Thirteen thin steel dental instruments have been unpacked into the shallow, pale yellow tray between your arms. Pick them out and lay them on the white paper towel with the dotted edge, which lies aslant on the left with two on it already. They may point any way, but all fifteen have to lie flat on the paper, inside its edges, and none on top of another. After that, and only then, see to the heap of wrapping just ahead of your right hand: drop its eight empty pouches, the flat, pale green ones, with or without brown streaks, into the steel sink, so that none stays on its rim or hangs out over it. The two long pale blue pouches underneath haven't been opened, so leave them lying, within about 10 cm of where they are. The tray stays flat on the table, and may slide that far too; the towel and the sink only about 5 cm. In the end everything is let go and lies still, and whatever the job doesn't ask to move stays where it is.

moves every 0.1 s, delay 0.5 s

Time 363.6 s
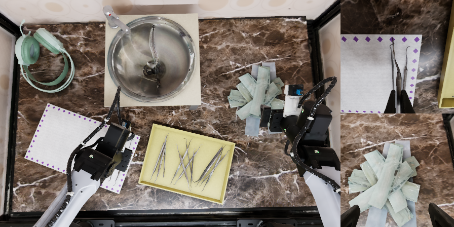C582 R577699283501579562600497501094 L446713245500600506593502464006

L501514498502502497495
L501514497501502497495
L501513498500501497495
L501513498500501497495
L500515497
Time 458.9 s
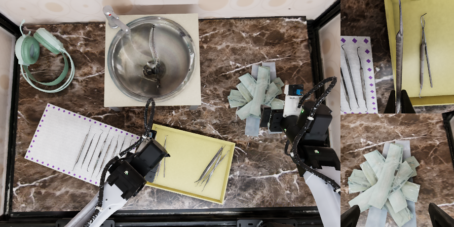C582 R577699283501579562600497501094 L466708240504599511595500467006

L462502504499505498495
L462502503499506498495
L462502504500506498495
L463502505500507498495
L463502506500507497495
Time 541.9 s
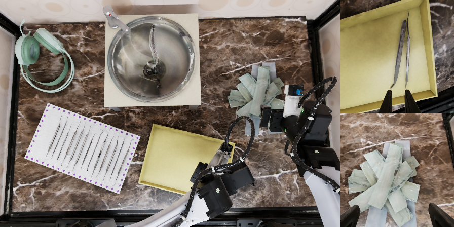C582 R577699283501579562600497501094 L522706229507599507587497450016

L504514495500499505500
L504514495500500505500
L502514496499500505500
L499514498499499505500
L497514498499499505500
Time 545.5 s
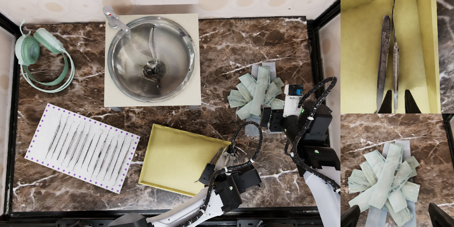C582 R577699283501579562600497501094 L528721227503600507587501452016

hold
hold
L500499499499501500484
L500499499499500500484
L500499499499500500495
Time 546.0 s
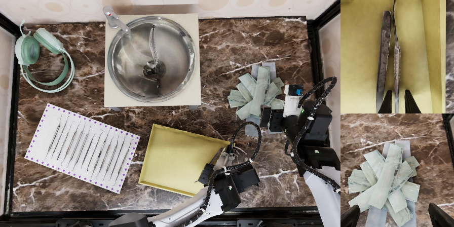C582 R577699283501579562600497501094 L527723227502600507587502452016

L500499499499500500495
L501499500500500500495
L501499500
hold
L501483500
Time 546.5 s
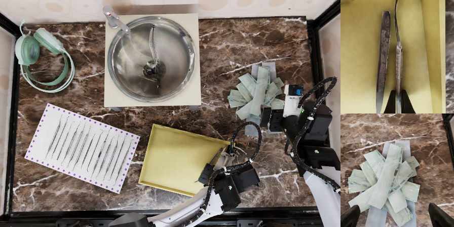C582 R577699283501579562600497501094 L527723227502600507587502451006

L500468500
L483458504
L464454507500499499495
L450462508
L449468510501498497495
L456479510501499496495
L473487506502500496495
L476490507502501495495
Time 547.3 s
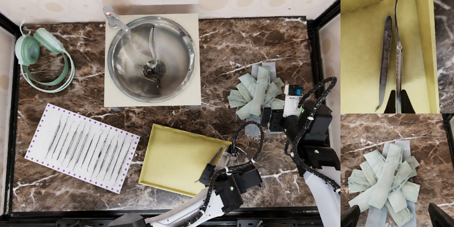C582 R577699283501579562600497501094 L524717227501600506587503451006

L473489508502501494495
L464488509503500494495
L473486510503500494495
L475486510503500495495
L473489510503501495495
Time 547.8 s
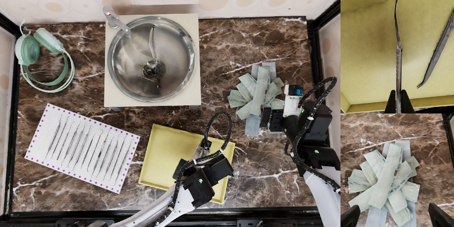C582 R577699283501579562600497501094 L505712231498600505589504454006

L464491508503501496495
L471490507503501496495
L472490509503501495495
L472491510503501495495
L464493508503501496495
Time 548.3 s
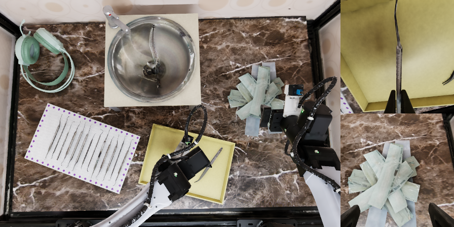C582 R577699283501579562600497501094 L491712234499600505589503455006

L472492508503501496495
L472492508503502496495
L470493509503502496495
L463494508503502497495
L471493507503501497495
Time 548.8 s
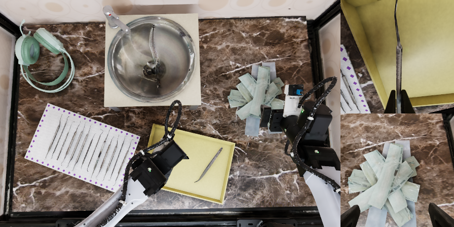C582 R577699283501579562600497501094 L475712237499600504590503457006

L473493507503502497495
L470494508503502497495
L463495507503502497495
L470495506503502498495
L472495506503503498495
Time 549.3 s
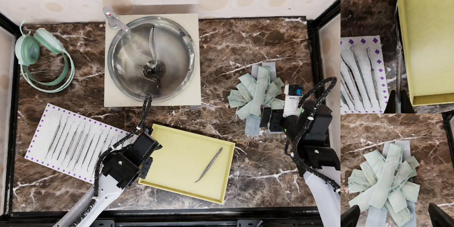C582 R577699283501579562600497501094 L460711241500600504592502460005

L470495507503504498495
L462496508503502498495
L470495507504502498495
L472495507504503498495
L470496507504504498495
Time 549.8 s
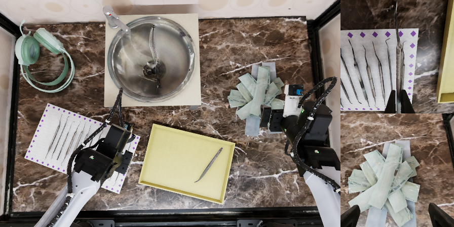C582 R577699283501579562600497501094 L447711244500600504592501461006

L462496509504503498495
L470496507504502499495
L472496508504504499495
L470496509504504499495
L462497511503503498495
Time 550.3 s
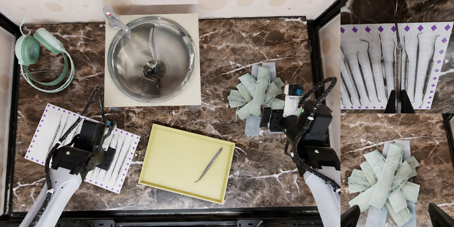C582 R577699283501579562600497501094 L433711247501600503592500462006

L470497511503502499495
L472496513504504499495
L470495514504504499495
L462495516504503499495
L469495514504502500495
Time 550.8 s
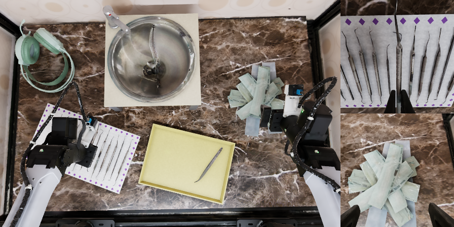C582 R577699283501579562600497501094 L417712248502600504593500464006

L470496512503503500495
L468496512503503499495
L461496515503502499495
L468496511503501499495
L471499511503503500495
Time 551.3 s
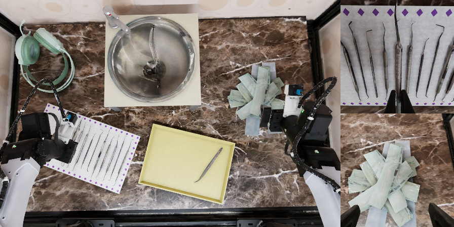C582 R577699283501579562600497501094 L402712252502600504594500466005

L473502510503503499495
L471504511503502499495
L472504510503501499495
L482500509503502500495
L491503510504502500495
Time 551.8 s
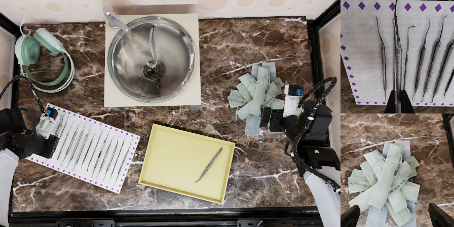C582 R577699283501579562600497501094 L388713255501600505594500466006

L496506509504502500495
L497508509504501500495
L497509507503501500495
L498509505503500499495
L498510503
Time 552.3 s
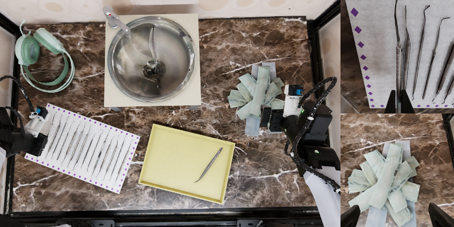C582 R577699283501579562600497501094 L380716256503600503594499465005

L499510502
L500510502
L500508502
L501505502
L501503502
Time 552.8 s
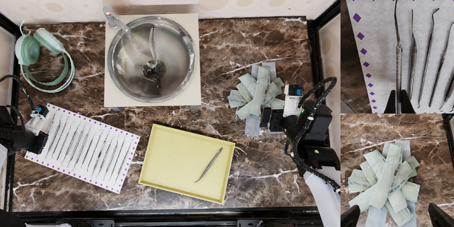C582 R577699283501579562600497501094 L378719258502600505593500464006

L501501502
L502501501
L502501501
L502501501
hold
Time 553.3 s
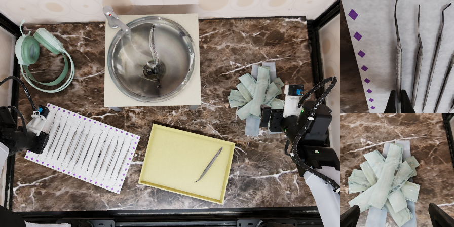C582 R577699283501579562600497501094 L378722258502600505593500464006

hold
hold
hold
hold
L499499500500500501514
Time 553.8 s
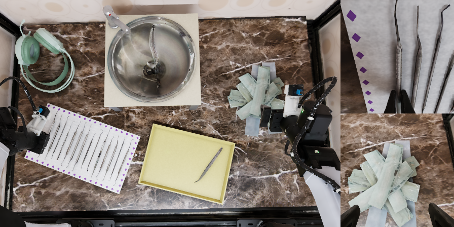C582 R577699283501579562600497501094 L378722258503600506593499464006

L499499500500500501511
L500499500500500501508
L500499500
hold
hold
hold
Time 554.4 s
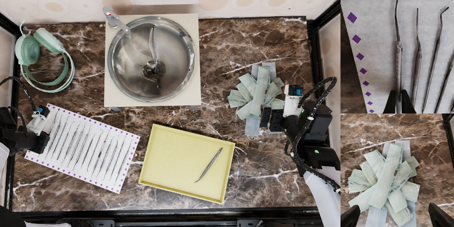C582 R577699283501579562600497501094 L378722259503600506593499464016

hold
L499483500
L500467499
L517456498501502501500
L534450497502503501500
L547464494501503500500
L551482490498502499500
L549498485496500498500
L534502488496498498500
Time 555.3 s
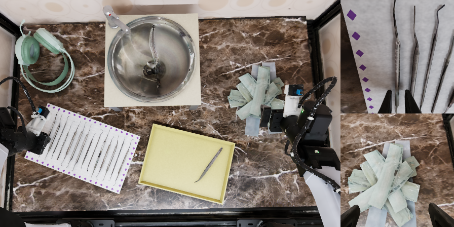C582 R577699283501579562600497501094 L379718258503600506593500464016

L532499491498498499500
L534496494
L542496493500499500500
L533496495
L531497495501498500500
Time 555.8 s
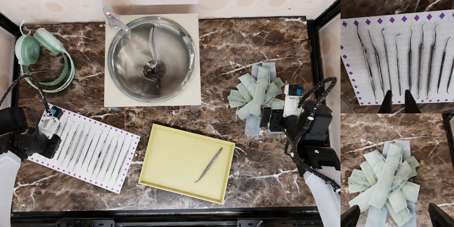C582 R577699283501579562600497501094 L398709255503600506590500457016

L533498495501498500500
L540498494
L533497497
L531497497501497500500
L533498497501497500500
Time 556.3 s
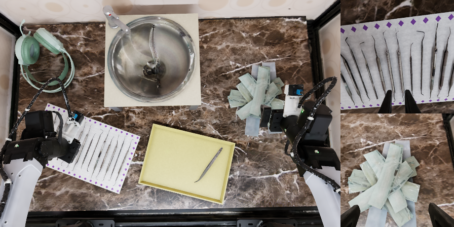C582 R577699283501579562600497501094 L411709252504600506589499454016

L540499495501498501500
L532498496
L530498497501497500500
L532498497501497500500
L539498496501498501500
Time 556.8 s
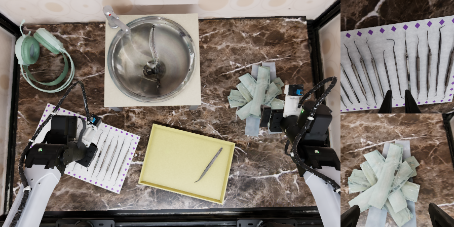C582 R577699283501579562600497501094 L426709249504600505588499452016

L533498498
L532498500502497500500
L534497502502497500500
L541497502
L535497504
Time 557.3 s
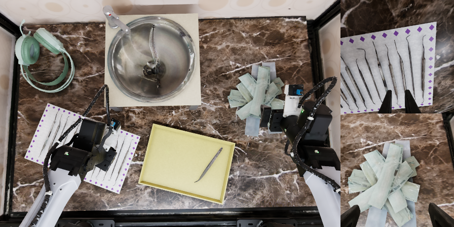C582 R577699283501579562600497501094 L441709246504600505586499448016

L534498504501497500500
L536498503501497501500
L542498501501498501500
L534498500
L532499499501498501500
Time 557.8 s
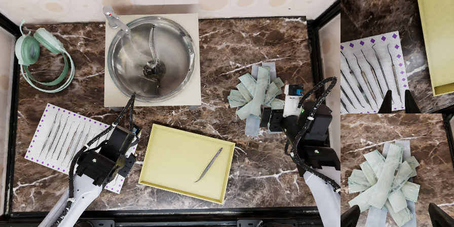C582 R577699283501579562600497501094 L456709242504600505584499445016

L534499499
L541499498501499502500
L534499498
L532499498
L533499498500498502500
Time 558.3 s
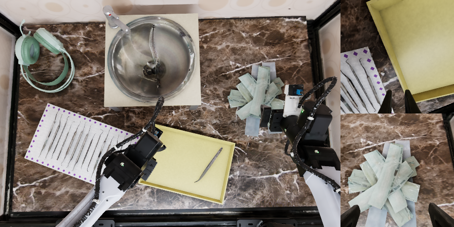C582 R577699283501579562600497501094 L469709241505600505583499444016

L540499498
L533500497
L531501496500499502500
L532501496500499502500
L540501496500500502500
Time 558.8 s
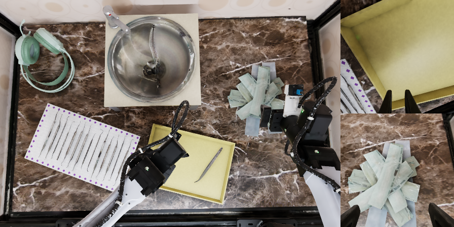C582 R577699283501579562600497501094 L484708239505600506582499443016

L533501495
L531501495500500502500
L530501495500499503500
L533501496500499503500
L530502495
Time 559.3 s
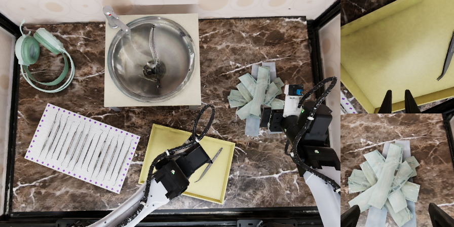C582 R577699283501579562600497501094 L500708236506600506580499440016

L517503496500499503500
L511503497500499504500
L510502498500499504500
L513502498500499503500
L512503497
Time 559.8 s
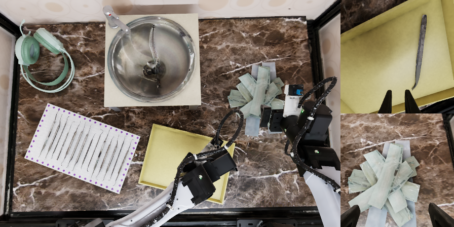C582 R577699283501579562600497501094 L515708234507600506578498438016

L509503497500499503500
L508504498500499503500
L509503499
L509503498
L507503498
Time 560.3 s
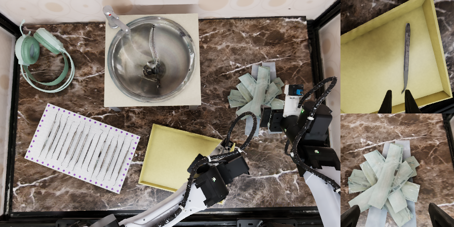C582 R577699283501579562600497501094 L520708233507600506578498438016

L503504498
L501504499
L500504500
L500504500
L501504500
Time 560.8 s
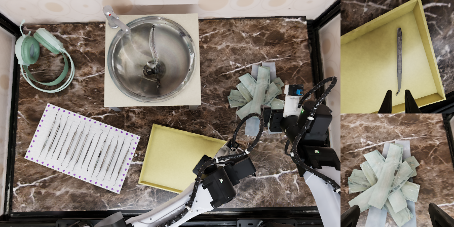C582 R577699283501579562600497501094 L523708232506600505578498438016

L501503500
hold
hold
hold
hold
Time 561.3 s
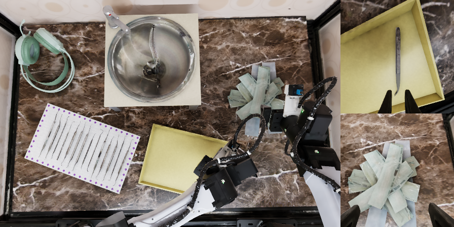C582 R577699283501579562600497501094 L524709232505600505578499438016

hold
hold
L501510503500501500508
L502519504500500500508
L502525505500500500505
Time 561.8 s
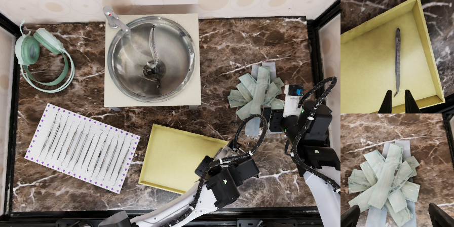C582 R577699283501579562600497501094 L524709232504600506579501438016

L500528504
L499525503
L499521503
L500517503
L498516502
L498516502
L497517502
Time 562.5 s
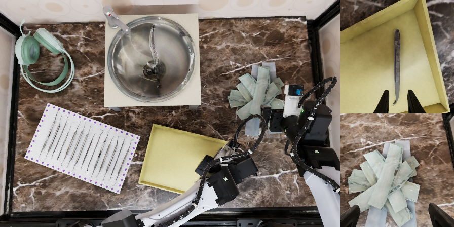C582 R577699283501579562600497501094 L524715232503600506579501438024

L497516502
L496514501
L496511501
L497509501
L496508501
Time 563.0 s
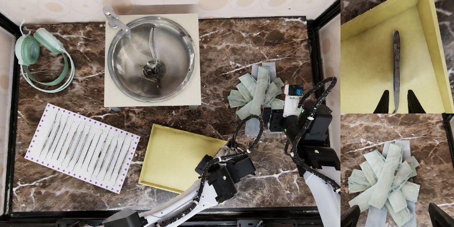C582 R577699283501579562600497501094 L525719233504600506579500438024

L496508501
L496506500
L498504500
hold
hold
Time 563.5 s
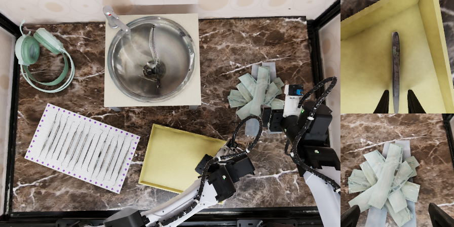C582 R577699283501579562600497501094 L525721233505600506579500438024

hold
hold
L499500501500501500476
L499500501500500500476
L500499500500500500491
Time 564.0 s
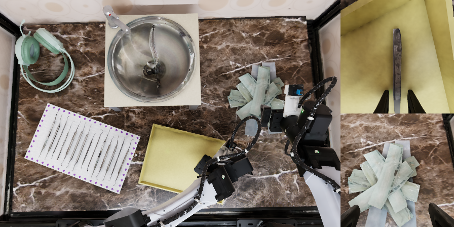C582 R577699283501579562600497501094 L524723232504600506579501438024

L500499500500500500492
L500499500500500500492
hold
hold
L499483500
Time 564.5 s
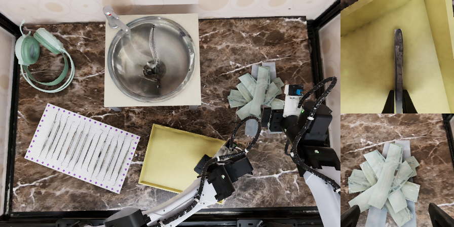C582 R577699283501579562600497501094 L524723233504600506578501438009

L499468500
L482457504500499500492
L466449508501498498492
L453457509501497498492
L451466509501497497492
L458478508502498497492
L474487504502500497492
L476488505502500496492
L475486508503500494492
L467485510503499494492
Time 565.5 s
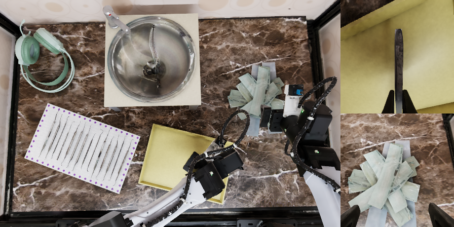C582 R577699283501579562600497501094 L510712236500600505581502441009

L476483510504499494492
L478485509504500494492
L476487508503500494492
L467489507502500495492
L475487508503500495492
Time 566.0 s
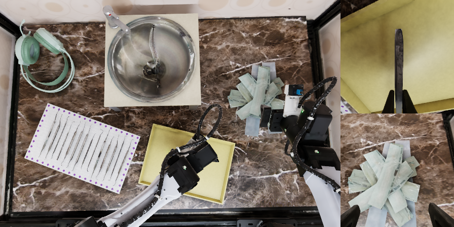C582 R577699283501579562600497501094 L493713238498600503583504444009

L476487509503500495492
L475488508503500495492
L467490507503500495492
L474490507503500495492
L475490507503501495491
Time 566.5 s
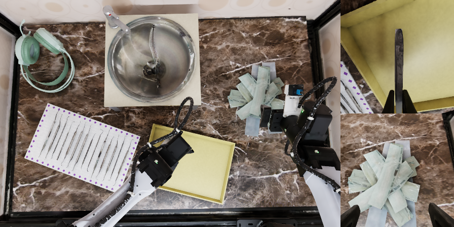C582 R577699283501579562600497501094 L478712241498600504585503447009

L475490506503501495491
L468491504502501495491
L475491504503501496491
L476491503503501496491
L474492501503502496491
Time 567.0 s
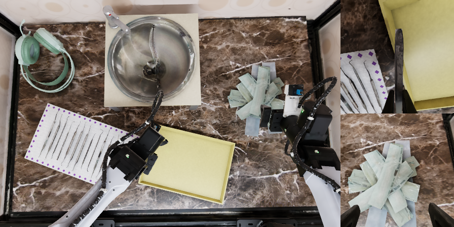C582 R577699283501579562600497501094 L465712244499600504587503450009

L467492499503501496491
L475492501503501496491
L477492504503502496491
L475493508503502496491
L467494509503501497491
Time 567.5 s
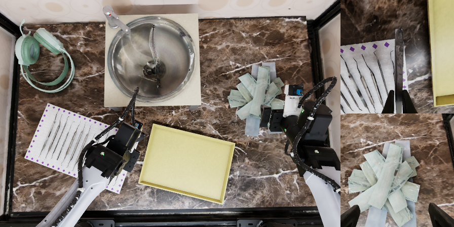C582 R577699283501579562600497501094 L451712245500600504588502452009

L474493508503501497491
L475493508504502497491
L473493508504503497491
L466493510504502497491
L473493509504502498491
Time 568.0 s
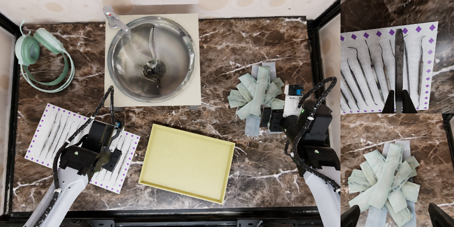C582 R577699283501579562600497501094 L436712246500600503590501456009

L477493512504503498491
L478494516504503498491
L473494520504502497491
L469494523504501498491
L468493524504501498491
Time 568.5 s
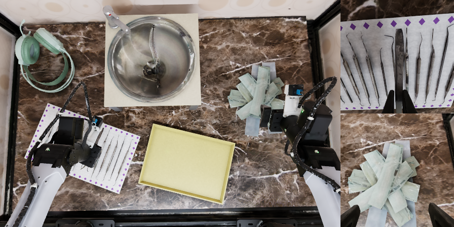C582 R577699283501579562600497501094 L420712248500600503591501459009

L467493524504502498491
L464493523504501498491
L473493518504502498491
L472493515503502498491
L470493515503502497491
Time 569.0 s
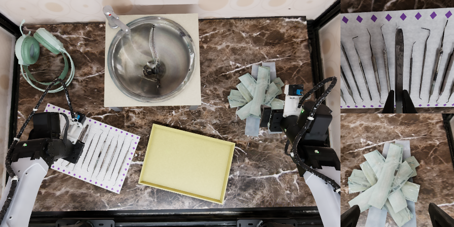C582 R577699283501579562600497501094 L408713252501600503592501460009

L464494516503501497491
L472494513503501498491
L474497513503501498491
L475500512503501498491
L473503514503501498491
